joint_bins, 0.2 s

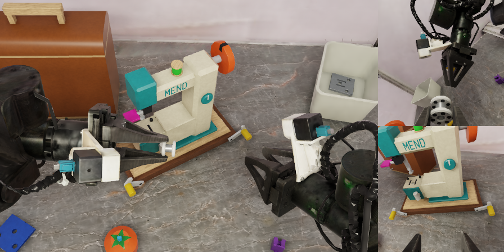R joints 24 51 19 12 -13 8, 277 -142 175, 76 57 -32, 53 -82 -21, 39. L joints -24 79 41 30 67 57, 243 23 258, -4 -100 -6, -67 7 -74, 21. Camera -29 0 681, 59 -4 -81, -2 -100 4

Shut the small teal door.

108 112 132 110 102 127 110 122 127 114 156 125 113 30
